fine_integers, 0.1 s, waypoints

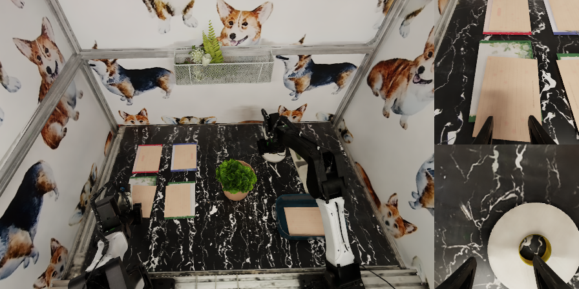R 551 -179 39, 40 5 -92, 13 -99 0, 66. L 276 378 61, 75 1 -66, 2 -100 0, 40. Camera -121 66 894, 64 -1 -77, -2 -100 -1
55091,-17935,3903,-30470,-2036,-6349,6564,27579,37812,6147,-28600,-321,-12897,4046

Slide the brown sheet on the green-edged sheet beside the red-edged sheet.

55091,-17935,3903,-30470,-2036,-6349,6564,30043,37626,5382,-28584,-274,-12900,4154
